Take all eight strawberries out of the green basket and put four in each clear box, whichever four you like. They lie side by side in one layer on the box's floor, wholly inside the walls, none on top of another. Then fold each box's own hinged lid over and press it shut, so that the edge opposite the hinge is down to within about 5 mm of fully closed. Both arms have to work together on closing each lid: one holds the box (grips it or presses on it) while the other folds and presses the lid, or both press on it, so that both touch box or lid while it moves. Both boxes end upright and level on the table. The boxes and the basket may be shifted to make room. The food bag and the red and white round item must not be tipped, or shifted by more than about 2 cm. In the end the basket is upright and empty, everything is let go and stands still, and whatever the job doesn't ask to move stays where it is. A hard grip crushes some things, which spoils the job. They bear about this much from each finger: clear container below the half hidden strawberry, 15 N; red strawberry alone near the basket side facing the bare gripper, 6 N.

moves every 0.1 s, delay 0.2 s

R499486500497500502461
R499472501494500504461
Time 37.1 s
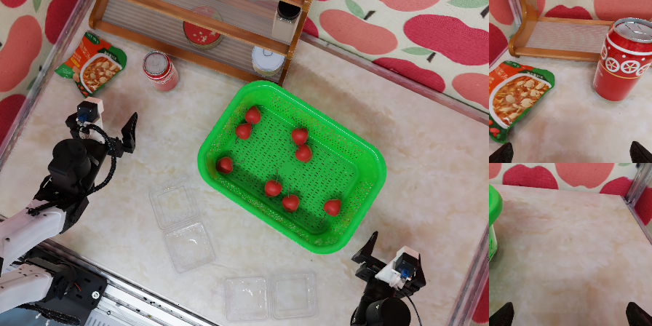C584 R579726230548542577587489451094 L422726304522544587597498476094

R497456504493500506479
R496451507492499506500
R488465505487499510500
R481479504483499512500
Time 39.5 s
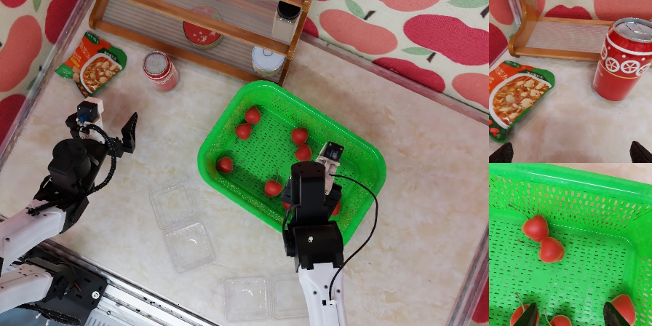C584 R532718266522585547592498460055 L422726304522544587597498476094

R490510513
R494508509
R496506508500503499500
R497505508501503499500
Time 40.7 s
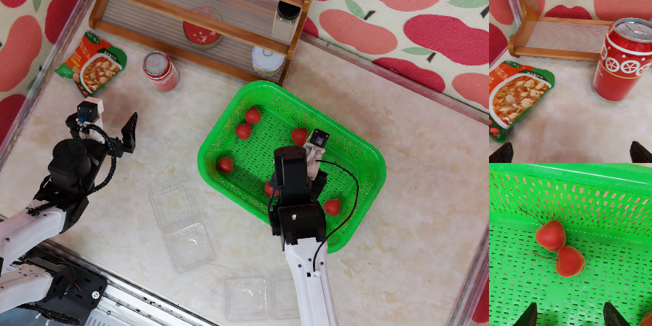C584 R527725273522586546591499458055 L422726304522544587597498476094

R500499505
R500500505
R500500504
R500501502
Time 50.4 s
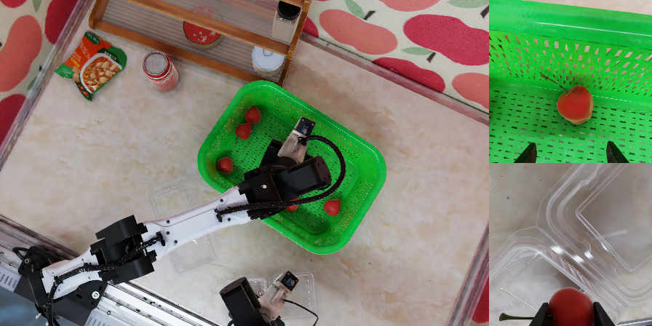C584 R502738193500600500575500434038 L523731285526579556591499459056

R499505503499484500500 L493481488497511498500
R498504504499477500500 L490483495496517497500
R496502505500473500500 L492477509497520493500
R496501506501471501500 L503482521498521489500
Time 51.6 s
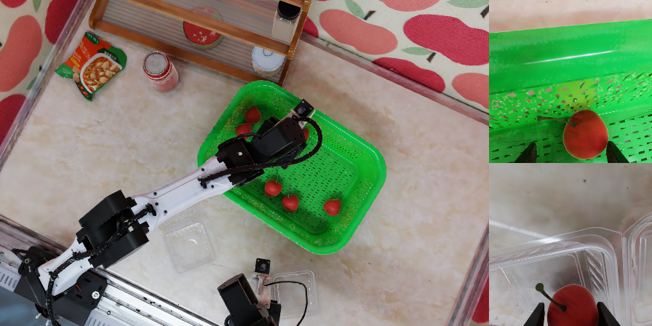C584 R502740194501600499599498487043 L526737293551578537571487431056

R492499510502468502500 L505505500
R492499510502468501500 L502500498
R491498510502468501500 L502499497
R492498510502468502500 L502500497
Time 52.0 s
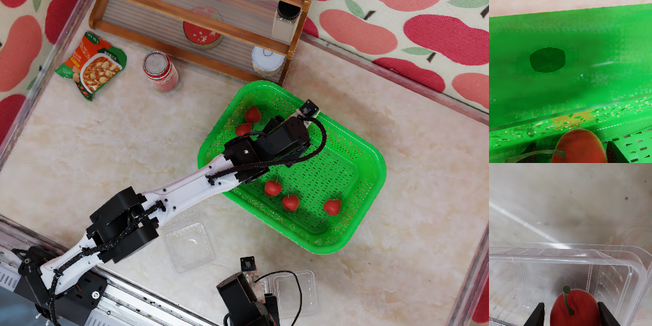C584 R501741195501600499599499516043 L528741295551578537570488430056

R492498510501468502500 L502500498
R492499510501468502500 L501499498499502499478
R492499510501468502500 L501499498499502499478
R492499509501468502500 L501500499499501499489
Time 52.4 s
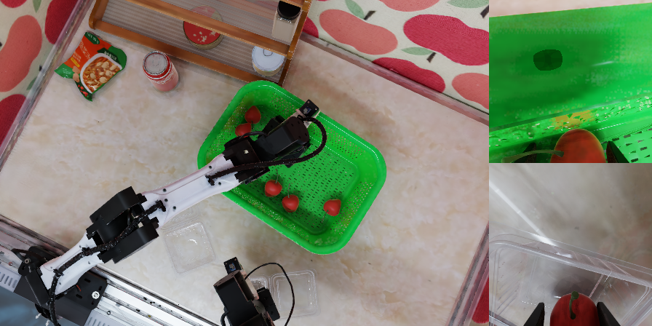C584 R500741196501600500590499543043 L528741294551578537570488429051

R492499509501468502500
R492499508501476502540 L493489495501501500500
R493498507501484502540 L485479490501502500500
R493498506501490502528 L477468485503506500500
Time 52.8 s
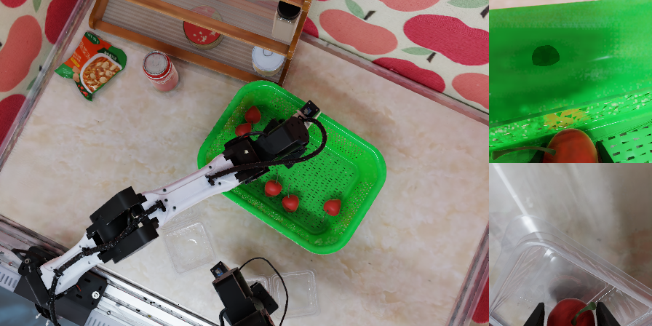C584 R500741197501600500575499566052 L529741294552578536568487428037

R494498506501494502508 L471459482504509501500
R494498506501488502500 L473450483506511499500
R494498506501481502500 L474444486507512498500
R494499505501476502500 L473446487507512498500
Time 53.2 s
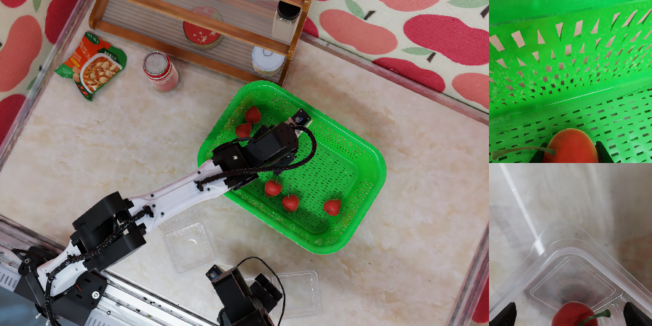C584 R500741197501600500569499573089 L522738288551580532564490424037

R495499503501473502500 L470451486507513499500
R496500503500471502500 L467458483506513501500
R496499503500471502500 L465463480505514503500
R496499503500470501500 L464467477504514505500
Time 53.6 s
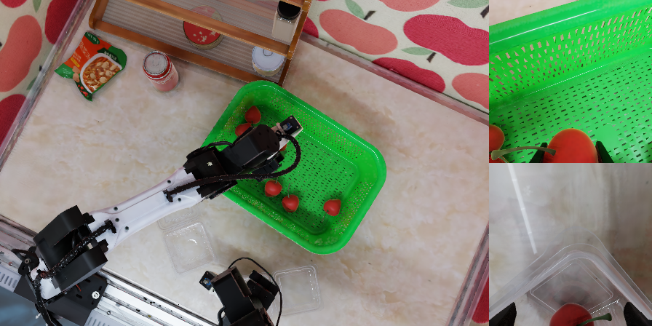C584 R499741198501600501552499585090 L514725284556577531555494416037

R497499503500471501500 L462470475503514506500
R497500503500471501500 L460474472502514508500
R497500502500470501500 L459477470501514510500
R497500502500470501500 L458481467499514512500
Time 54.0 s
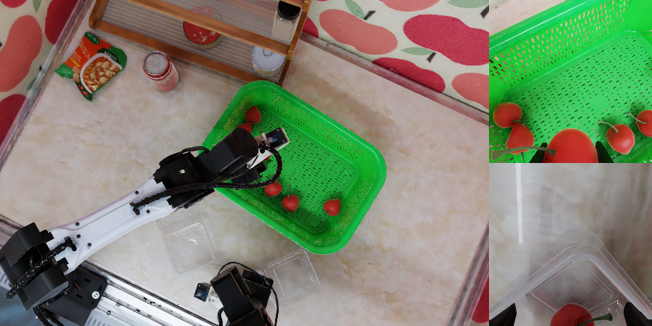C584 R499740199501600501527499596090 L505715279557578527543499410037

R497500502500470502500 L456485464498514513500
R496500501500470502500 L455492461497515515500
R496500501500470502500 L455496457495515517500
R497500501499478501500 L457501455494516518500
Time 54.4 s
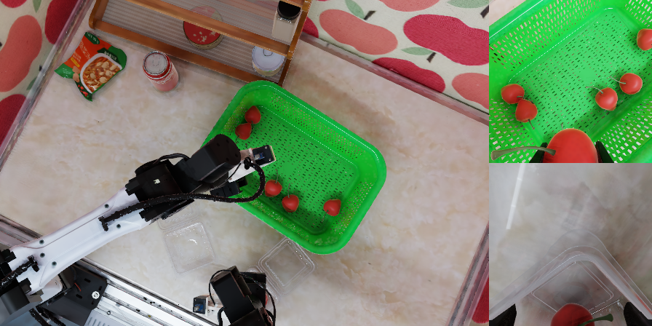C584 R499740199501600502500498600090 L496708271553582520530504405037

R497500500499486501500 L458504453492516519500
R497497500499493501472 L460506450491517520500
R497494500499496501472 L462507449490517521500
R497480500500498501485 L464506450489517521500
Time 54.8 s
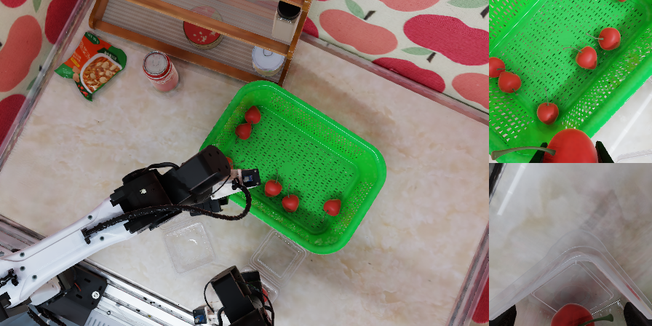C584 R499740199500600502481498598084 L486709261541591510516503401037

R498467499 L466505452489516520500
R505459504506503501493 L467510453489511519500
R512456508511506501493 L466516453489507518500
R524463510513510501500 L466520453489504518500
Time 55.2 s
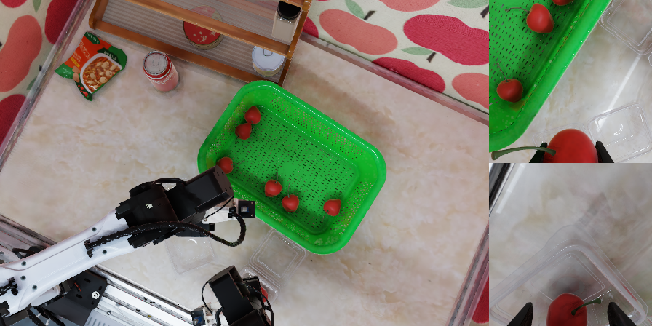C584 R498735201500600504479496598061 L479711248525597497499497400037

R532470514513512501500 L464524454489501519500
R537476519513514501500 L464526458490499520500
R538481519513512501500 L466527461490498519500
R537485519512511502500 L470529470491497519500
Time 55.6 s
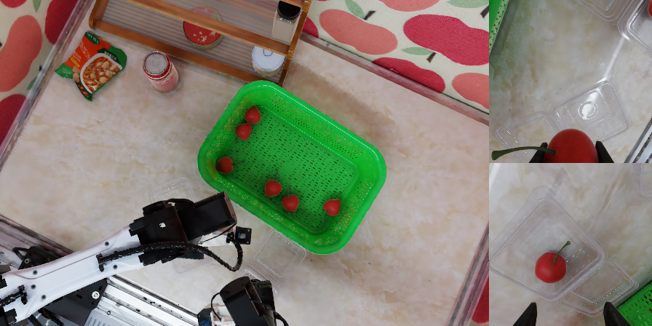C584 R504723205499598519488481597056 L473717236511599488492489401037

R537487519512510502500 L474530477491497518500
R536487522510509503500 L479521485493497514500
R534487524509508503500 L482511489495497510500
R532486527507508504500 L485502491496497507500
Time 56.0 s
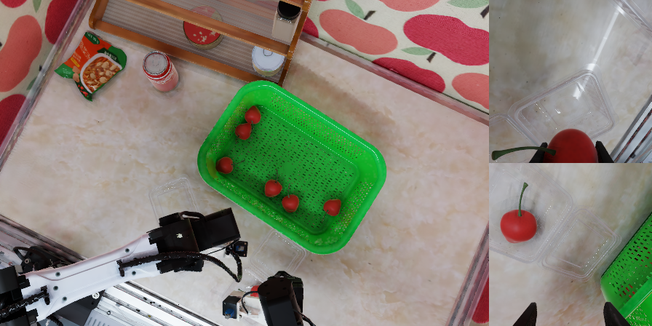C584 R517718210502595531502469595056 L468726229497598482493482402037

R528484532507507505500 L486500492497498506500
R524481538506507505500 L486500492497498506500
R521482540504507505500 L486500492497498506500
R517485542500508505500 L487500493497498505500
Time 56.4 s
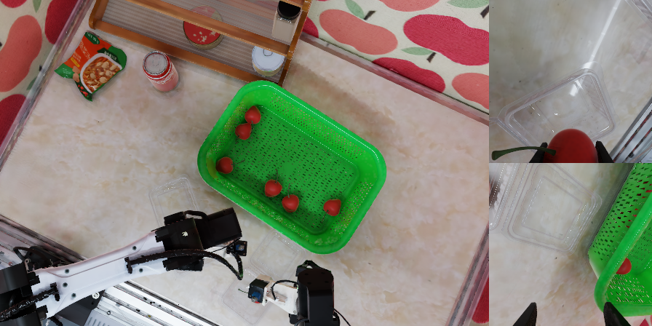C584 R530715217506594535514465593056 L468727228495598481494480402037

R516487542498509505500 L489499494498499504500
R513492541494510505500 L493499496
R511495539491511505500 L497498498
R506498524493509504500 L499497500
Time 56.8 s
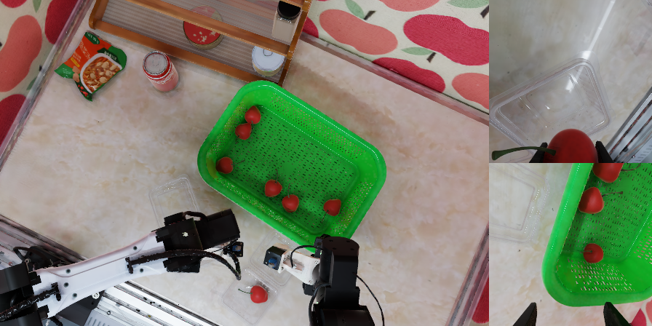C584 R536710231508594534522465591056 L465728226491597478497478403037

R506502519492510503500 L500497501
R507505514490510503500 L501497501
R509505519490511502500 L501497501
R508506513492509502500 L501498501
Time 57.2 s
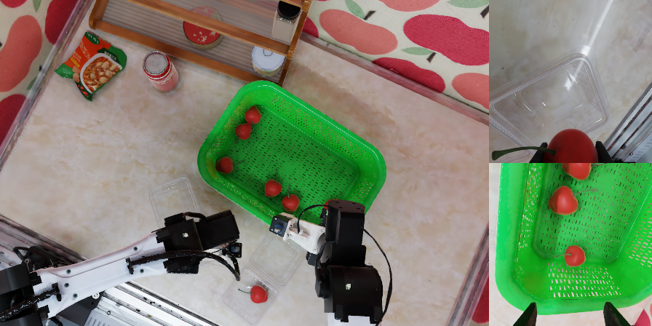C584 R538709242508596527529471591056 L464728226490597478497477403037

R508509504492508501500
R508508501492508501500
R508509505493508501500
R508510505494507501500
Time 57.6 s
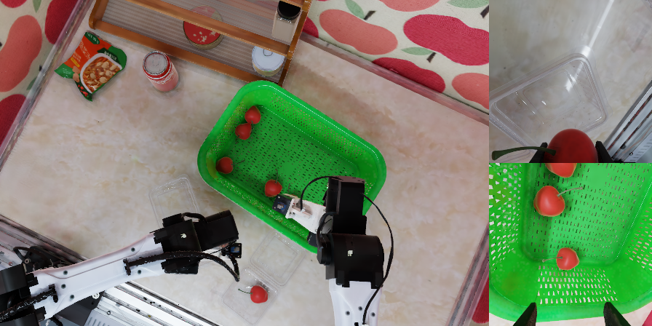C584 R540711248510597520534478591056 L464727226491597478497478403037

R507510503494507501500
R507508503495506501500
R507507504495506501500
R507507503495506501500
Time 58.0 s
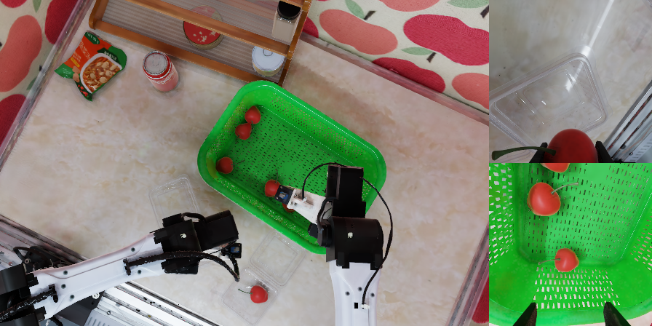C584 R541714250511598515538482591056 L464727226490597478497478403037

R506506501496505501500
R505505499497505501500
R505503497498504501500
R504503498498504501500
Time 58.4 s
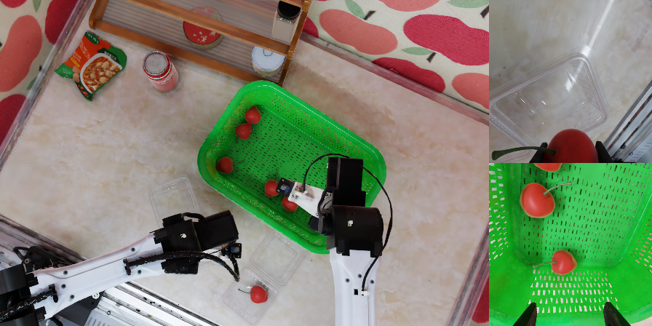C584 R541715252511599512540485590056 L464727226490597478497478403037

R504503499498503502500
R504503499499503502500
R503502499499503501500
R501502499
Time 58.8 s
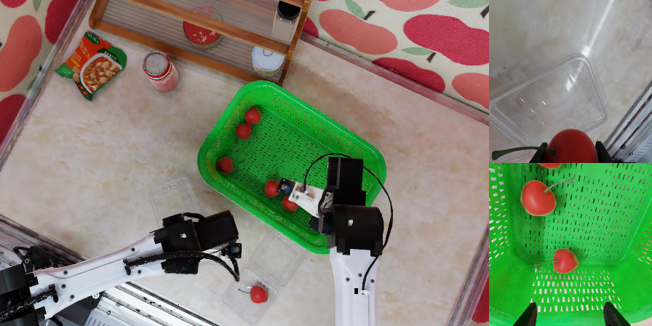C584 R542715251512599511541485590056 L464727226491597478497478403037

R499502500
R499502500
hold
hold
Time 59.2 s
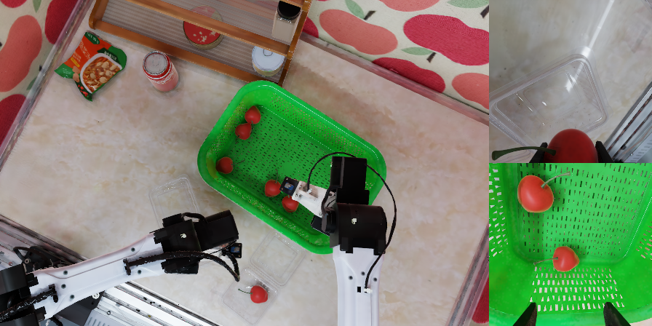C584 R543716251512599509543486589056 L464727226491597478497478403037

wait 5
R501507503497502500500
R504514504494504499500
R505520504491505499500
R506522500490506499500
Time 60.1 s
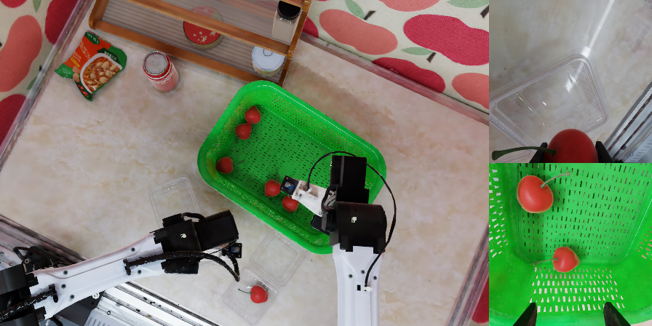C584 R543716252512599509544487589056 L464727226491597478497478403037

R506514496492504498500
R506509495494504497500
R506506495495504497500
R507508496494504497500
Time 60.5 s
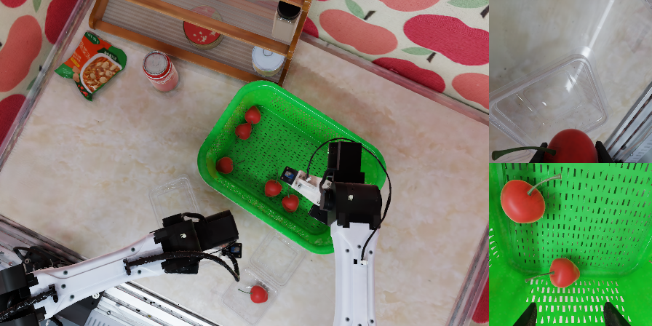C584 R543723254511599501548494588056 L464727226491597478497478403037

R506511495494504497500
R506512494493503497500
R506511493493503497500
R506507495495502497500
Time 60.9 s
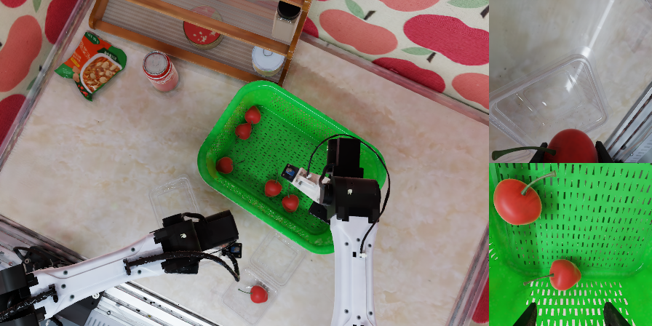C584 R544725254512599497550496586056 L464727226491597478497478403037

R505504495496502498500
R505502495497501498500
R505501496498501498500
R505502496498501498500
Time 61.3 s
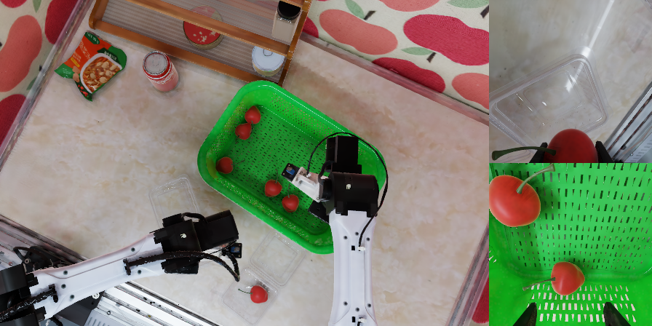C584 R544726253513599494552498586056 L464727226491597478497478403037

R505502496498501498500
R504502496498500498500
R503502496
R502502497
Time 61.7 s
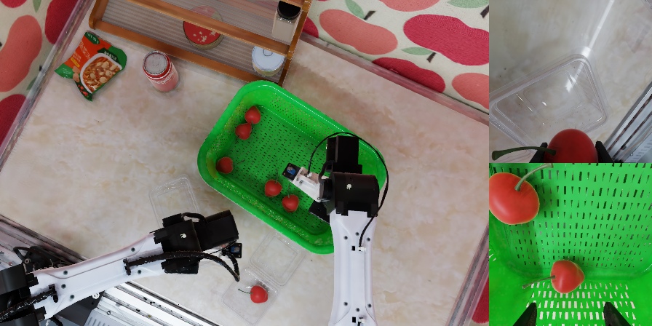C584 R545726253514599494552498585056 L464727226491597478497478403037

R500503497
R500503498
R499503498
R499502499
